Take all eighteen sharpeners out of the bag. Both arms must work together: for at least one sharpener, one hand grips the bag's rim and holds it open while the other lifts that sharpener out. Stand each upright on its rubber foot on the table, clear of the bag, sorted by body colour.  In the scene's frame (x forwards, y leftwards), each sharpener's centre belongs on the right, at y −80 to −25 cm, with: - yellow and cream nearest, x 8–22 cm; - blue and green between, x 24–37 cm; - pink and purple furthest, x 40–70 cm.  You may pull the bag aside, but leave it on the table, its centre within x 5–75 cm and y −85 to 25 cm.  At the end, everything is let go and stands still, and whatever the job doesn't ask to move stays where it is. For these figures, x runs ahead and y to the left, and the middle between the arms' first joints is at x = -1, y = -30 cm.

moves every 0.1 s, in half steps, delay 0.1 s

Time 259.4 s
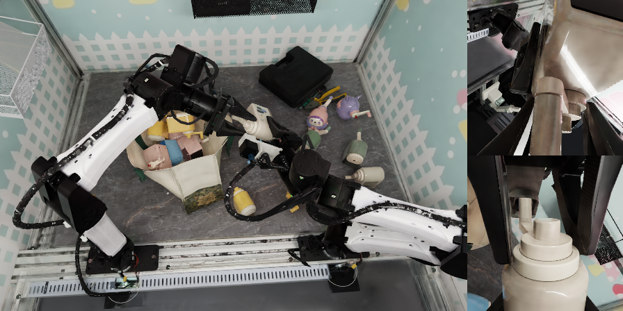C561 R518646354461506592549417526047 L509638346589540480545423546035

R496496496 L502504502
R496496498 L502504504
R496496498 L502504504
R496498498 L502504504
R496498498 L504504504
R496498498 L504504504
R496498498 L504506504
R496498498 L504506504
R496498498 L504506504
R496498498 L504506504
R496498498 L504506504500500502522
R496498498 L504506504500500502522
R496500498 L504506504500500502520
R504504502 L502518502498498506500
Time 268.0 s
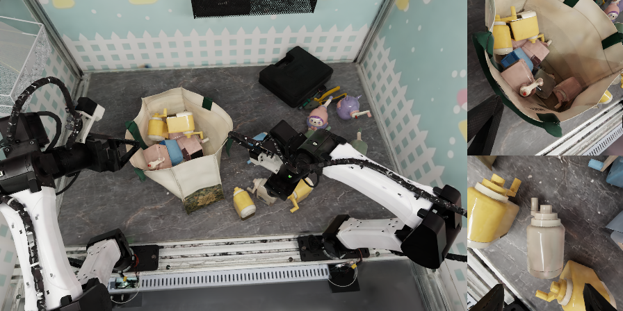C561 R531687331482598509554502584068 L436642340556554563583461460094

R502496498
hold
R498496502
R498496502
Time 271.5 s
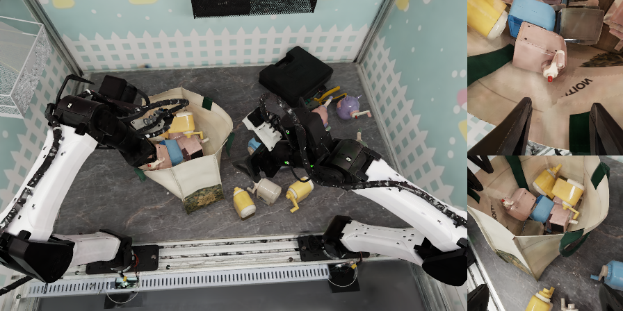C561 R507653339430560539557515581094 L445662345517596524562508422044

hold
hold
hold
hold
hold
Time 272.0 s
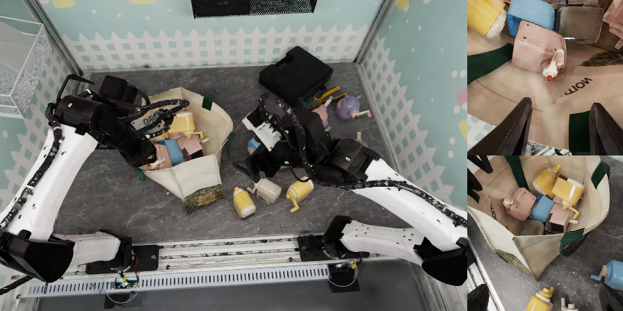C561 R507653339430560538557515581094 L445662345517596523562508422044

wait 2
L506502502499506510500
L512506505501512520500
L518508507502518534500
L515502511506518540500
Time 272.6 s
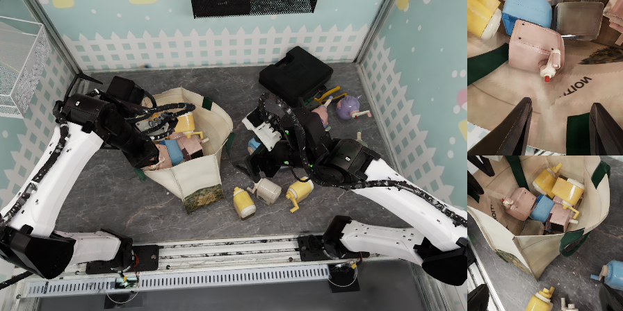C561 R507653339430560538557515581094 L446664344512597520557510419044

L509510517510516543500
L501520520510512541500
L493540522508506531500
L487556525507500518500
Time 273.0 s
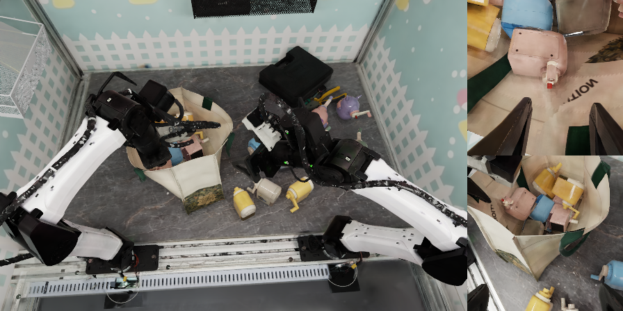C561 R507653339430560538557515581094 L450667346496598521543520412044

L487560525507498510500
L494552530508498502500
L500538530510500499500
L498532528508498498500
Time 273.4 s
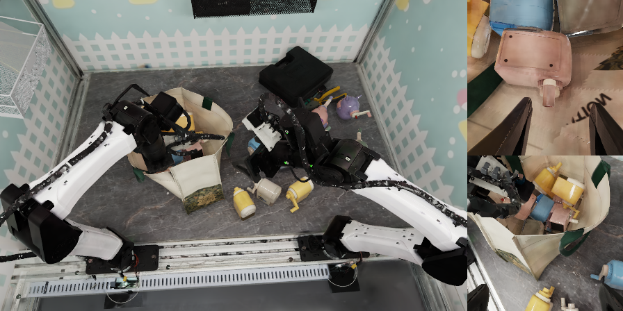C561 R507654339430560538557515581094 L449676347490597520541523412044

L501518520508500498500
L501506516508498498500
L499500512506498498460
L497500510504498500460
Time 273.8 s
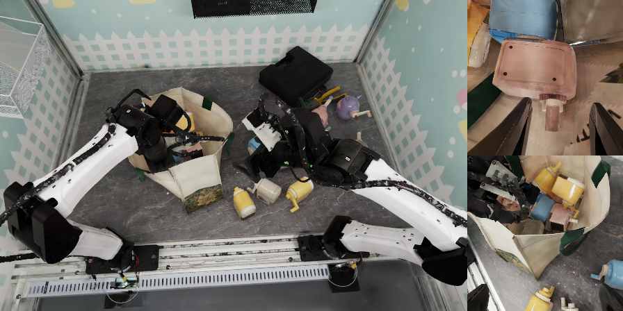C561 R507654339430560538557515581094 L449680349490597522541524412034

L498500506504498500478
L498500506502498500491
L498500506502498500491
L498500506502498500491
L498500506
L498500506
L498500504
L498500504
L498500504
L498500504
L498500504
hold
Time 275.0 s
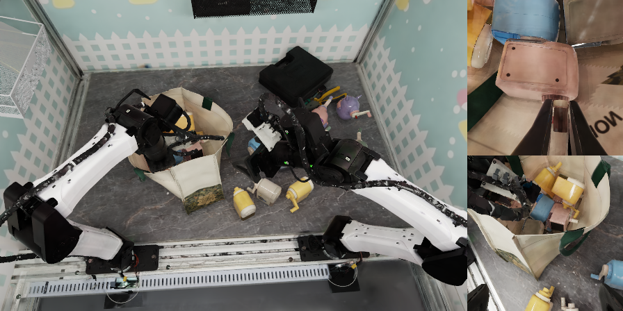C561 R507654339430560538557515581094 L449679349491597523541524412010

hold
R533504512488508501500 L500480504
R565506524476514501500 L502458504
R594498537460522508500 L515432511510496493491
R602482534449524513500 L531412512517494485491
R580440545442518527494 L554414509524490471491
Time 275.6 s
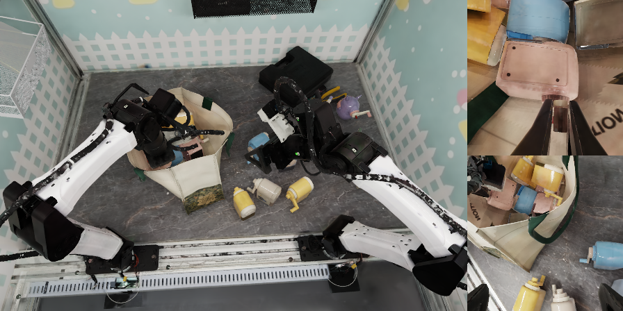C561 R518656346435566539567525570094 L449675352491596527543528414010

R555418557438514535494 L568420508528486462491
R533402552438508543493 L588418505535484448491
R520400539439504547500 L602408510542480436491
R493418514449500545500 L608400508542480426491
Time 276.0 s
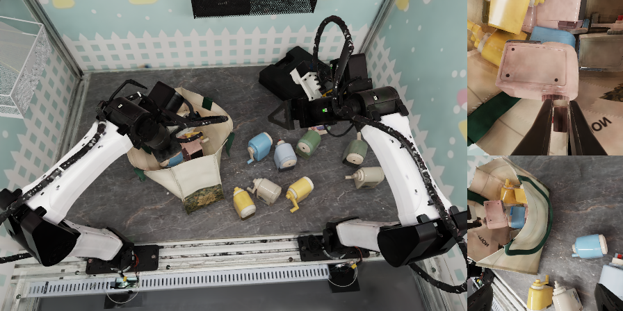C561 R530644362431566531571552546086 L457666355502592540553533422010

R470432504457500544500 L608400504539480420491
R467462488468500532500 L598400495535480418491
R477476487479500523500 L595394487535482414491
R487478487489498513500 L577390478533480414491
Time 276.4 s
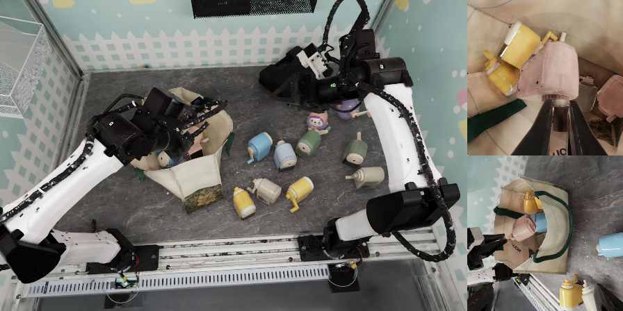C561 R529636366422558522562571533085 L469656355523578558571527435010

R493480490495498510500 L562386473535476412491
R494482492498498508500 L549394485535466414491
R494484494500498506500 L544402494535460416491
R496484494 L563410518533456416491
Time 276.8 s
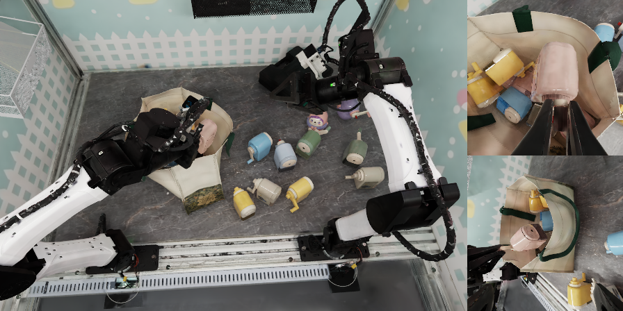C561 R528635365420556520560574530085 L476648350539558572584510447010

R498488496 L580410533533456414491
R498494498 L604412538531458410491
L616416535529460405491
L619422521525466403491
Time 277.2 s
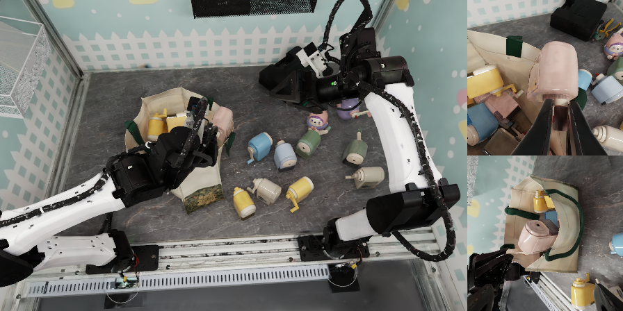C561 R527633364419555520558575531085 L489646353536536586593490465010

L614426508524472401491
L596432495519478407491
L583440489515482415491
L551444487510490434491
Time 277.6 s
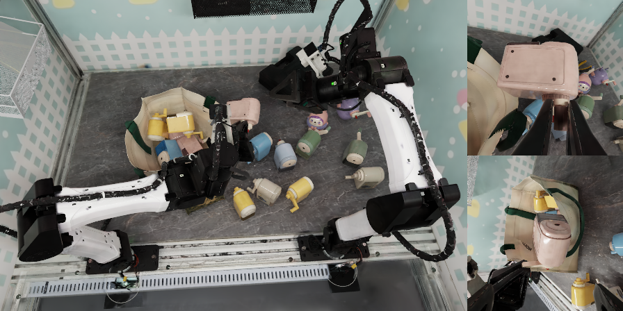C561 R527633364419555520558575531085 L506646356531516594589462477010

L529442488509496452491
L511436489508500464491
L511442489507504474491
L513452487505506480491
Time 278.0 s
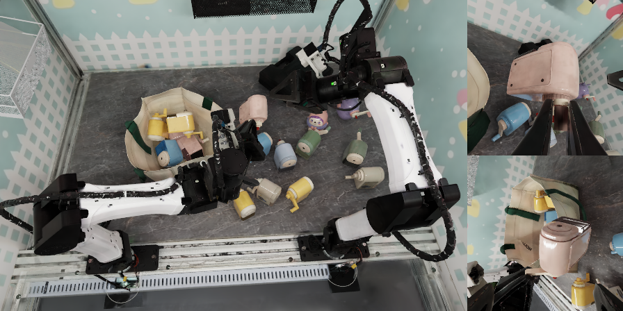C561 R527633364419555519558575531085 L509645356528509596583448481010

L515458485505508484491
L515462485503508486491
L513466489503506490491
L506474494502504492491
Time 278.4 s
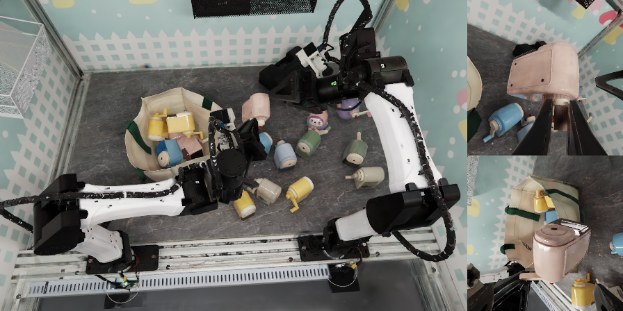C561 R527633364419555519558575531085 L511642354529506595580444479010

L502486498
L500496498
hold
hold
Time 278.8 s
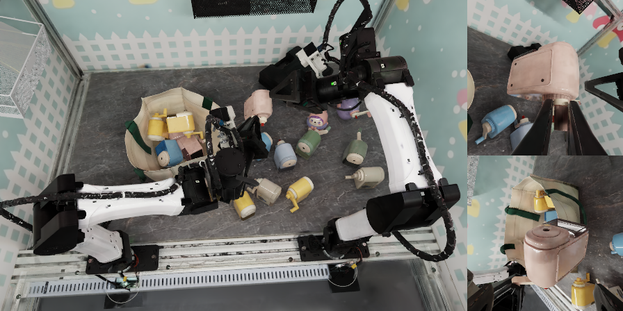C561 R527633364419555519558575531085 L511640354530504595578441478010

hold
hold
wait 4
R496496500503506488500
R492492498503512474500
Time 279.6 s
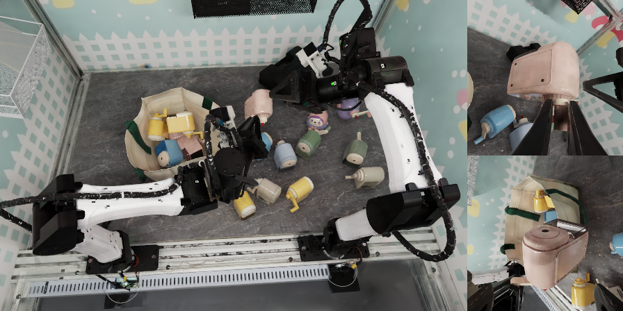C561 R527633364419555520559575531085 L511639354530504595578441478010

R486478499510522461500
R488466503515532451500
R488474507517542443500
R489488513516552437500
